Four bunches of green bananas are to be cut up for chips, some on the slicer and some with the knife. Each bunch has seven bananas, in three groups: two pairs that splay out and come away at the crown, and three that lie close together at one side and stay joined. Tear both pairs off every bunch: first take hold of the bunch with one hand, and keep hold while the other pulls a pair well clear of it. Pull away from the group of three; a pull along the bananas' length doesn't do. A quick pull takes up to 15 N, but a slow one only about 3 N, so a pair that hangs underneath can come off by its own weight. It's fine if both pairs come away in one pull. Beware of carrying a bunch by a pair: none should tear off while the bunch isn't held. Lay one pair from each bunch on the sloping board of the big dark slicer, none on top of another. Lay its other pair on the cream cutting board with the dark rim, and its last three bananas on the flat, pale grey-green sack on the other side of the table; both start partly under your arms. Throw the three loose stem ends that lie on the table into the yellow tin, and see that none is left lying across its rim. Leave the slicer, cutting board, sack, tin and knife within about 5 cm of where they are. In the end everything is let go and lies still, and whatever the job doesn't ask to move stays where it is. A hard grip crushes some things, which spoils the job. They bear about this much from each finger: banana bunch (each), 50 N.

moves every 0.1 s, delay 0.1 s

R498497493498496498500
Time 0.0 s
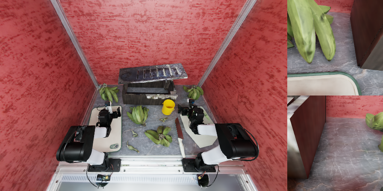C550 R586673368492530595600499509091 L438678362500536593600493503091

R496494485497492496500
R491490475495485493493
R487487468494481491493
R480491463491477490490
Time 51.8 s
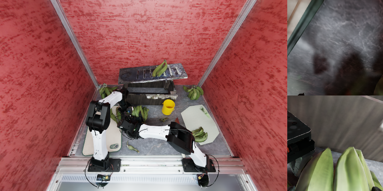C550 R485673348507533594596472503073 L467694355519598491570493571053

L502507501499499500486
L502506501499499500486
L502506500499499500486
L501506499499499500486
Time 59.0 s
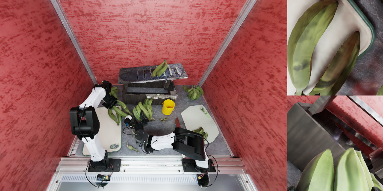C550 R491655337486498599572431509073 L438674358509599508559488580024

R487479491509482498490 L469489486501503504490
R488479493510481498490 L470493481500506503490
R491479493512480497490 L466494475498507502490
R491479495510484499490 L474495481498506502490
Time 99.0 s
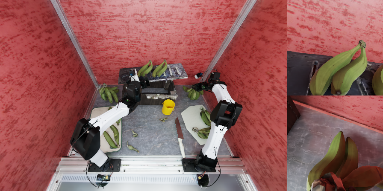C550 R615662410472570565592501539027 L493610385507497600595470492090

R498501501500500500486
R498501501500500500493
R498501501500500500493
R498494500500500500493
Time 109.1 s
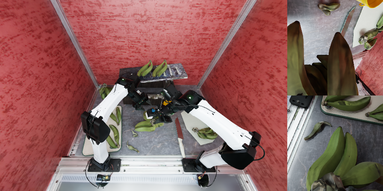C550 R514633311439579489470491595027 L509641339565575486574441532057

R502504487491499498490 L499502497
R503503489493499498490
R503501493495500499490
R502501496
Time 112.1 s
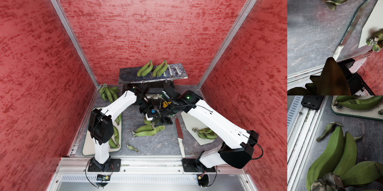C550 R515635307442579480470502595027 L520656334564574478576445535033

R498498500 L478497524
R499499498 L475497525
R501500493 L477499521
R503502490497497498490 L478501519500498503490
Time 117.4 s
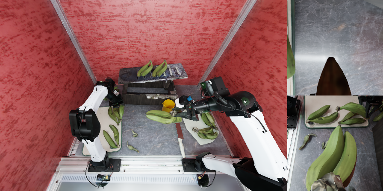C550 R538608311422562510500484599027 L460663355540592505588461528033

R494491493502496506490 L453520505506502514490
R494491494502496506490 L461517504505502513490
R494492495502496506490 L460516505506502513490
R494493497502496505490 L459516506506502514490
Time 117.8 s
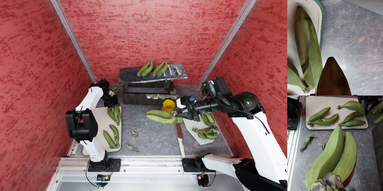C550 R538606309421560510500484599027 L448667357532594511590466527033

R495495499502497504490 L453518506507502515490
R496498501501498502490 L460516505505501513490
R498500502 L459516505506501514490
R499502502 L458516506507502514490
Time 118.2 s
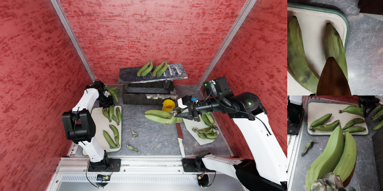C550 R537604309418557509498482598027 L437670359525595517592471526033

R500503502 L452518507508502515490
R500503501 L459515506506501514490
R500502501 L458516507507501515490
L458517508508502516490
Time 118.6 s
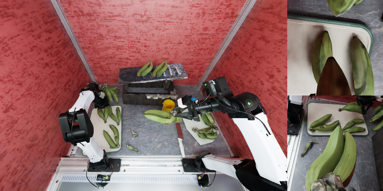C550 R537604309418556509498482598027 L426673360518596523594477525033

R501502501 L452520508509501517490
L461515507507501515490
L464520508507500515490
L470524509507501514490
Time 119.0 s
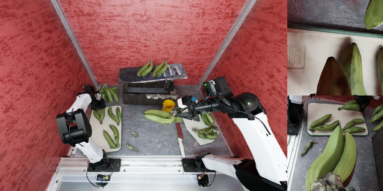C550 R537604309418556509498482598027 L417678360511595528595482524033

L472528508506501513490
L478527507504501511490
L481525508504500510490
L485526507502500509490
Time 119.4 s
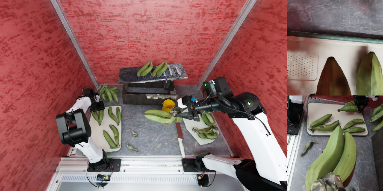C550 R537604309418556509498482598027 L411683361505594534597487522033

L488528504500500508490
L489526502499500507490
L490527501498500507490
L490528500497500506490
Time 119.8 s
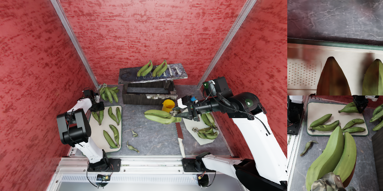C550 R537604309418556509498482598027 L411686363503593537597488522033

L491529500497500506490
L491529500497500506490
L491527498497500506490
L491523499497500506490
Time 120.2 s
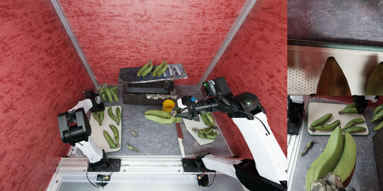C550 R537604309418557508498482598027 L410689363503593537597488521033

L491520499497500506490
L491519499497500506522
L491520498497500506522
L492520498497499506515
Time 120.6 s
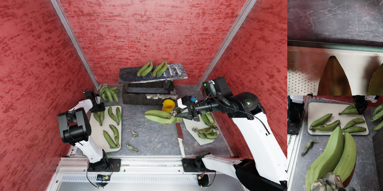C550 R537604309418557508498482598027 L410689363502593538597489521045

L494520495496499504500
L497517493495499502500
L498514493495500501500
L498513492495499501500
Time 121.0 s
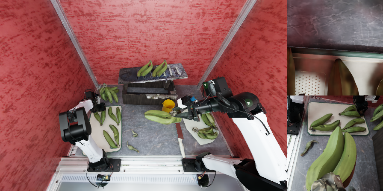C550 R537604309418557508498482598027 L409691365500592539597491521053

L498512492495499501500
L497510492496499501500
L496508491496498501500
L496507490496498501500
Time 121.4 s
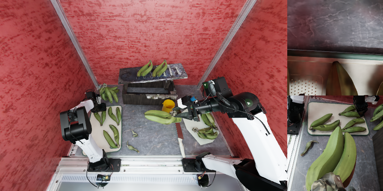C550 R537604309418557508498482598027 L410692365501592539598491520053

L496506490496498501500
L496506490495498501500
L496505490495498501500
L496505490495498501500
L496505490495498501500
L496505491495498501500
L496505492496498501500
L496504493496498501500
L496504493496498501500
L496504493497498501500
L496504493496498501500
L496504493496498501500
L496504493496498501500
L496504493497498501500
L496504493496498501500
L496504493496498501500
L496491488496498501500
L496478484497498501500
L499459477497499500500
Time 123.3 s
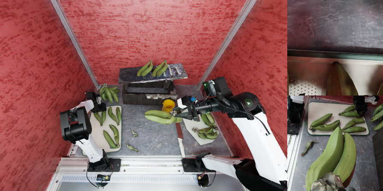C550 R537604309418557508498482598027 L410693365501592539598491520053

L502441470498500499500
L518438471503504492500
L533436484513509486500
L547442495520513482500
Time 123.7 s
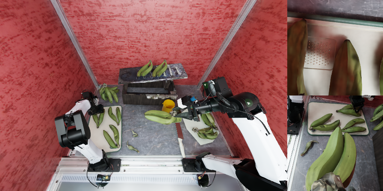C550 R537604309418557508498482598027 L408685354499595530597493523053

L557450499522515478500
L551458504520513480500
L552457508521514479500
L555454508523514479500
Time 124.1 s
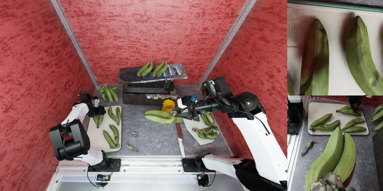C550 R537604309418557508498482598027 L417679349512593535597481517053

L552454508523513480500
L554450508525514480500
L556447509526514479500
L553450509524513480500
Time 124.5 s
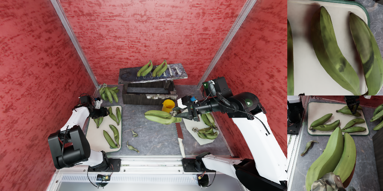C550 R537604309418557508498482598027 L428676345529586541593465508053

L555448507525514479500
L556446506525514478500
L552448505524514479500
L553445503525514478510
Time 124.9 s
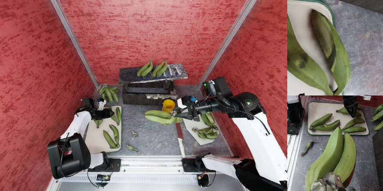C550 R537604309418557508498482598027 L438672343541579546589454499053

L554443501525515477510
L550445500524515479505
L552442498524516478506
L553440495525517477506
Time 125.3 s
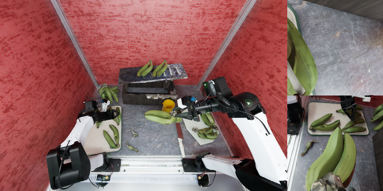C550 R537604309418557508498482598027 L450667341556566550580441487064

L548443494523516479500
L548440491524517478506
L549437489524518477506
L545441488523518479500
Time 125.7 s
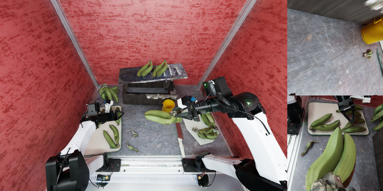C550 R537604309418557508498482598027 L461663338568553551570432476072

L545437485523520478507
L545434482524521478507
L538440483522519482500
L531444484520517485500
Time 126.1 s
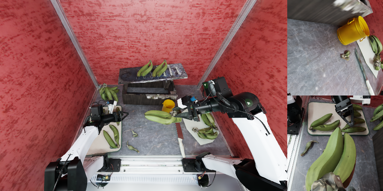C550 R537604309418557508498482598027 L471657336579538548557426465080

L532440480521519483506
L540438471522523480506
L536442472521522483508
L535437470523523483505
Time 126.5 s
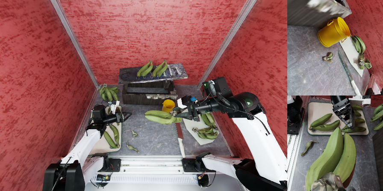C550 R537604309418557508498482598026 L478653333586525544545422457086

L535434468524523483500
L538435462524526482500
L530443465522523486500
L526444465522522487500
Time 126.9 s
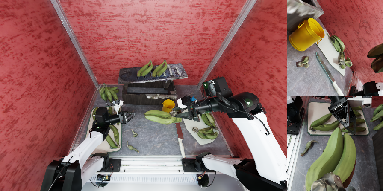C550 R537604309418557508498482598026 L487645329593510535529421446089

L526446464522522487500
L530448460522524486500
L524454462520521489500
L516457465520518491500
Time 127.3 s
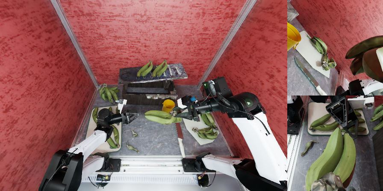C550 R537604309418557508498482598026 L494638326597497525514422439089

L511459468520515492500
L511465469518515493500
L511469470516515495500
L509471470516513496500
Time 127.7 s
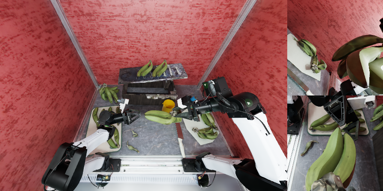C550 R537604309418557508498482598026 L497634324598490520505424435089

L506472472516512497500
L504474474515511498500
L504476475514510498500
L504478476514510499500
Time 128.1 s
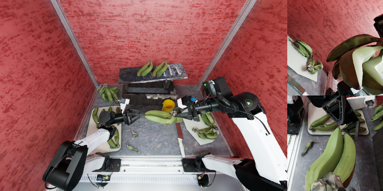C550 R537604309418557508498482598026 L498632323598488517503426433089

L504478476514510499500
L503479478513510499500
L502481482511508499500
L501486488508505499500
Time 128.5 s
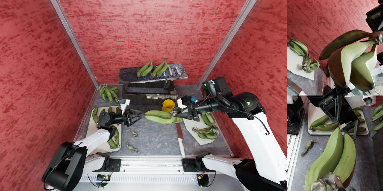C550 R537604309418557508498482598026 L499629320598486511498430428089

L500494493504503500500
L500499498
hold
L500501503
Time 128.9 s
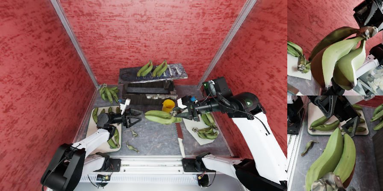C550 R537604309418557508498482598026 L499626317599485506495435424089

L500502503
L500502503
L500502503
L500502503
L500502503
L500502502
L500502502
